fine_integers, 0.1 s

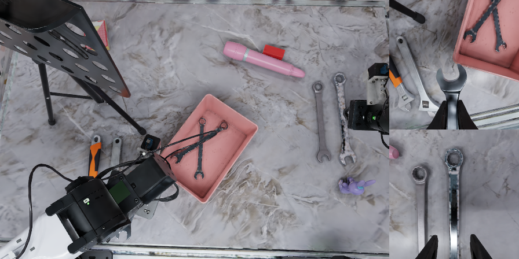R 387 -391 68, 41 0 -91, 0 -100 -1, 38. L 187 120 125, 24 -3 -97, -31 -95 -5, 15. Camera 149 0 755, 26 2 -97, 3 -100 -1
38724,-39054,6782,-30663,60,-6582,3823,18672,11982,12471,-30690,4946,-3876,1517

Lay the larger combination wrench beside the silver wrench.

38699,-39052,6759,-30659,41,-6558,3834,19914,16098,7940,-30419,-534,-4989,0
